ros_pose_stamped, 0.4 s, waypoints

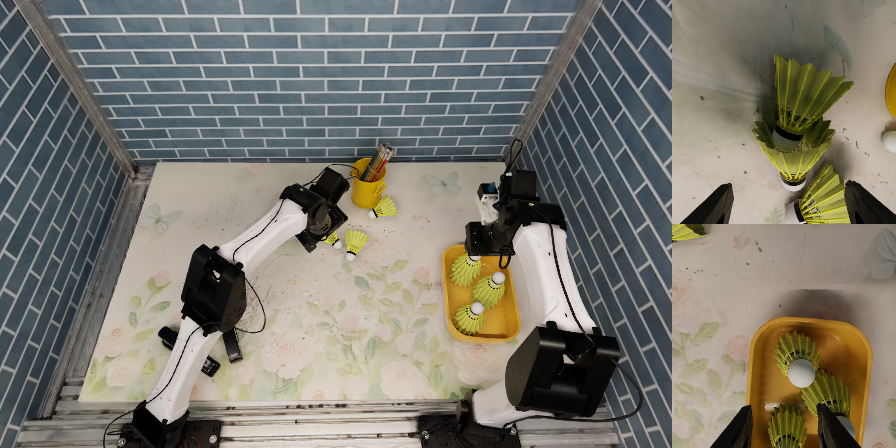R 346 -352 184, 37 1 -93, 1 -100 -1, 43. L 463 -12 75, 37 -11 -92, 57 -76 32, 75. Camera -107 -22 926, 57 -2 -82, -2 -100 1
right_pose: {position: {x: 0.3458, y: -0.3525, z: 0.1838}, orientation: {x: -0.982, y: -0.002, z: -0.189, w: 0.007}}
right_gripper: {position: 0.0429}
left_pose: {position: {x: 0.4627, y: -0.0115, z: 0.0753}, orientation: {x: 0.925, y: 0.326, z: 0.158, w: 0.116}}
left_gripper: {position: 0.0750}

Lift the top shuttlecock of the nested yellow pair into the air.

right_pose: {position: {x: 0.3299, y: -0.3064, z: 0.1814}, orientation: {x: -0.971, y: -0.041, z: -0.235, w: 0.027}}
right_gripper: {position: 0.0430}
left_pose: {position: {x: 0.4851, y: -0.0194, z: 0.0383}, orientation: {x: 0.922, y: 0.333, z: 0.163, w: 0.116}}
left_gripper: {position: 0.0741}
